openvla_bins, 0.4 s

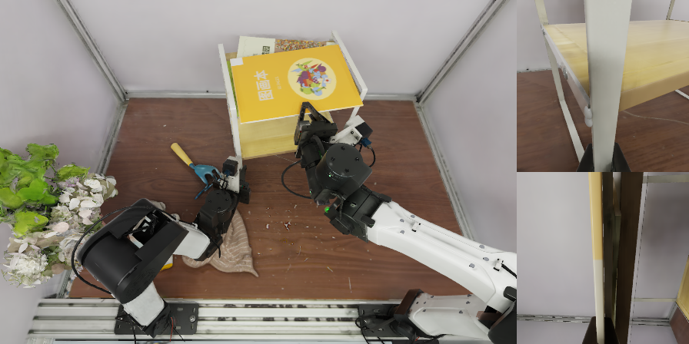R 100 -132 553, -11 -90 42, -1 43 90, 4. L -49 -9 763, 29 -76 59, 96 26 -14, 11. Camera 769, 1 -47 -88

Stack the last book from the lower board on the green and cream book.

127 125 130 128 128 128 0 128 128 128 128 128 128 14
